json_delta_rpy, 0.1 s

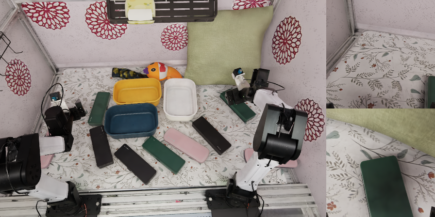R 442 -403 110, 65 5 -75, 24 -96 15, 93. L 399 376 127, 94 22 -27, 24 -97 3, 93. Camera -139 -30 838, 57 -2 -82, -4 -100 0

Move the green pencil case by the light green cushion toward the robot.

{"right": {"position": {"x": 9.5, "y": -8.1, "z": 1.0}, "rotation": {"roll": 0.7, "pitch": 4.1, "yaw": 2.7}}}
